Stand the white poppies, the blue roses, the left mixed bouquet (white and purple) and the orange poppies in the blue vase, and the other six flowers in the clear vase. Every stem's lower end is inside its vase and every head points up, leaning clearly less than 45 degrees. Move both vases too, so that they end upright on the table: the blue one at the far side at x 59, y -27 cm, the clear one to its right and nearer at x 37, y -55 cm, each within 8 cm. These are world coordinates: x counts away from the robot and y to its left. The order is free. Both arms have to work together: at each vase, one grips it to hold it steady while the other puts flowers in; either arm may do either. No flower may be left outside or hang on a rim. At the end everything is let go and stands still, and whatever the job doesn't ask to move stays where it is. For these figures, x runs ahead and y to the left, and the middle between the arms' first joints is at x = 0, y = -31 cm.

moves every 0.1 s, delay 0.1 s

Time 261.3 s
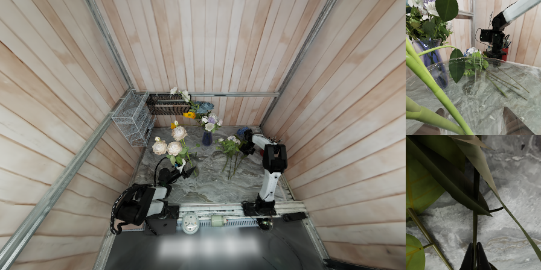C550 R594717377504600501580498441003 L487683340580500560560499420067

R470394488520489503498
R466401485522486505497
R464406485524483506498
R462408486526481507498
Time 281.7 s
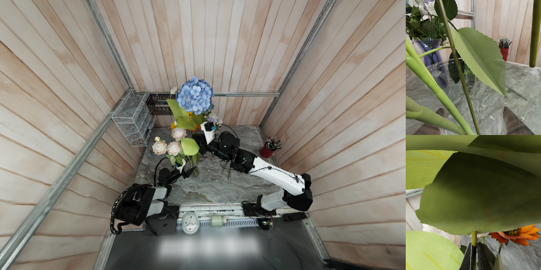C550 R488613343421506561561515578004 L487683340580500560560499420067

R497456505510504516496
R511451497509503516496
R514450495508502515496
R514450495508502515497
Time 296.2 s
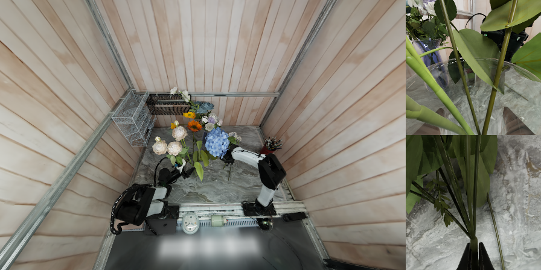C550 R554709362519592534588499453008 L487683340580500560560500420067

R548466515502498504493
R545480516503496504493
R534489516504493504493
R531494518505492505493
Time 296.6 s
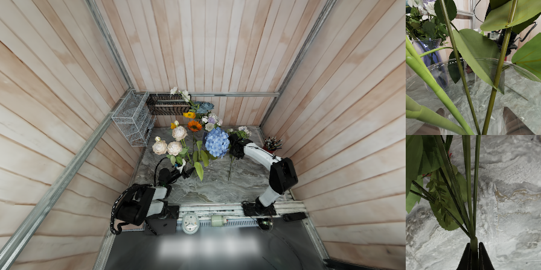C550 R570700367517593533586502450008 L487683340580500560560500420067

R529493524508492507493
R528491526510493507493
R529494528511494507493
R527496529511493507493
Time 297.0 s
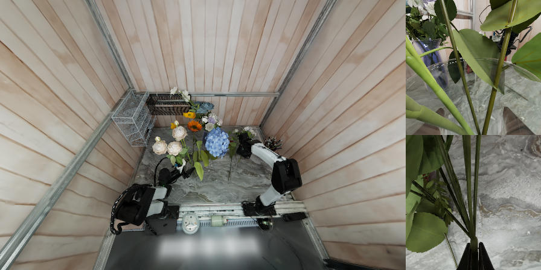C550 R583704370512594532588505452008 L487683340580500560560500420067

R525498529511493506493
R519510526511493505493
R511521523509494504493
R506529520507494503493
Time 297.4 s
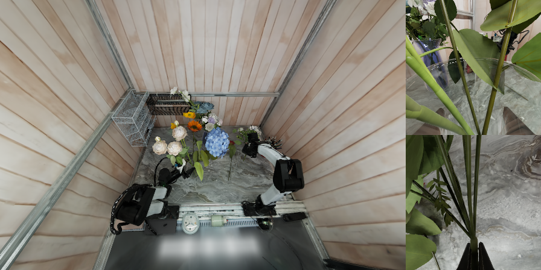C550 R593707375506593537588512454008 L487683340580500560560500420067

R502517519507495502493
R500510520509497502493
R499505520510498501493
R498508517509498501493
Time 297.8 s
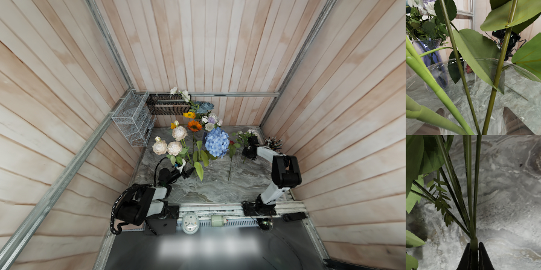C550 R594717375503593536589514457008 L487683340580500560560500420067

R499509514507499501493
R499507514507499501493
R499503515507499501493
R500502515507499501493
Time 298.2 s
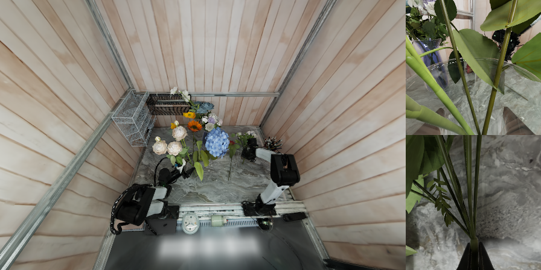C550 R594722376503593537589515458008 L487683340580500560560500420067

R500502514506499500493
R500502513506499500493
R500502512506499500493
R500501511505500500493
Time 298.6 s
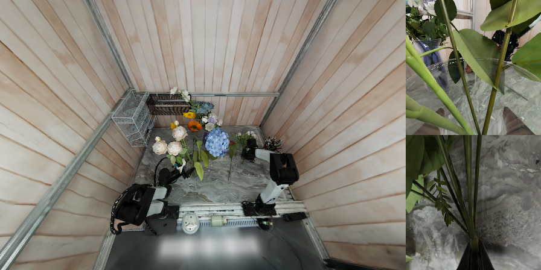C550 R594724377502592539590515458008 L487683340580500560560500420067

R500501509504500500493
R500501507503500500493
R500501507
R500501506
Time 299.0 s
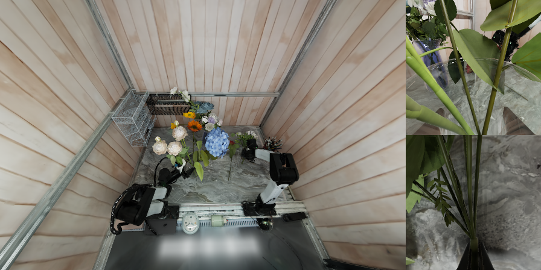C550 R594724378502591541590516459008 L487683340580500560560500420067

R500501506
R499501505
R500501504
R500501502
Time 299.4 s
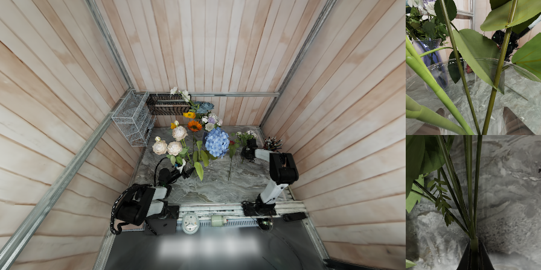C550 R594724379502591542590517459008 L487683340580500560560500420067

hold
hold
hold
hold
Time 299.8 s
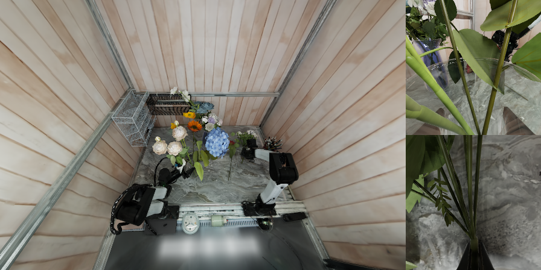C550 R594724379502590543590517459008 L487683340580500560560500420067

hold
R500501499500500500517
R500501499500500500517
R500501499500500500514
R501503496
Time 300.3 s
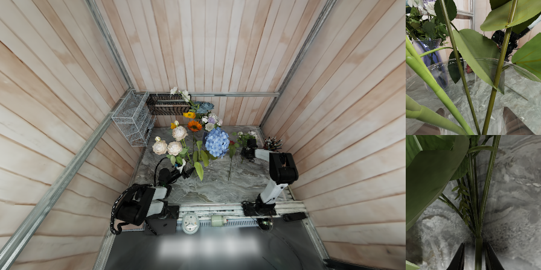C550 R593723380502589545590518460022 L487683340580500560560500420067

R501503495
R501502496
R501503495
R501503495
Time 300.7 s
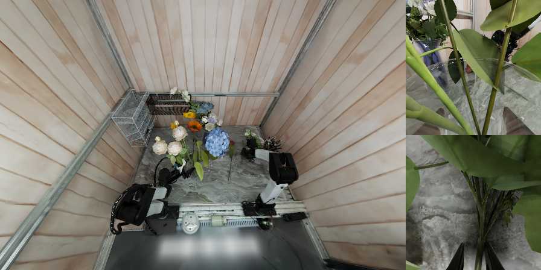C550 R593723381502589545590518460023 L487683340580500560560500420067

R500480491
R500458486
R499437481497500500500
R498417485
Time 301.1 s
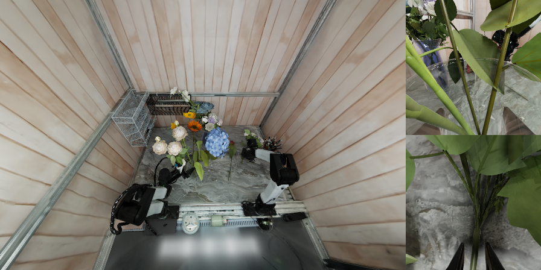C550 R593721377502591540590516459023 L487683340580500560560500420067

R483417490498497499500
R468431485491495498500
R456462482484493497500
R456486480481493497500
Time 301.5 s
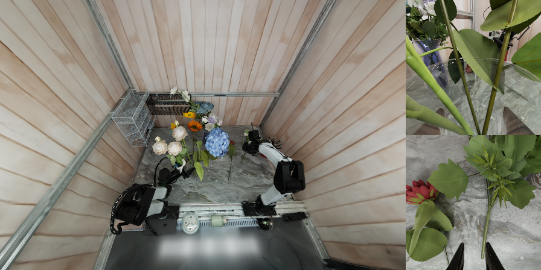C550 R587698377501591540592515464023 L487683340580500560560500420067

R466503480480496496500
R481504483485499497500
R484495489490500497500
R485489494494500498500
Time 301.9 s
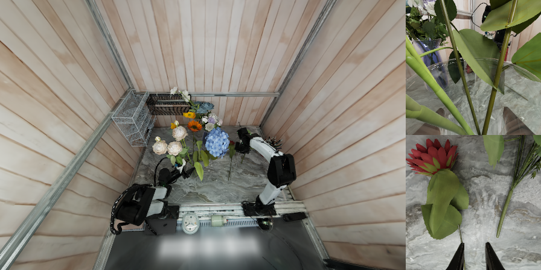C550 R575701373502598522595505469023 L487683340580500560560500420067

R482488498496499498500
R484491497496499499500
R488491496496500499500
R490490498497500499500
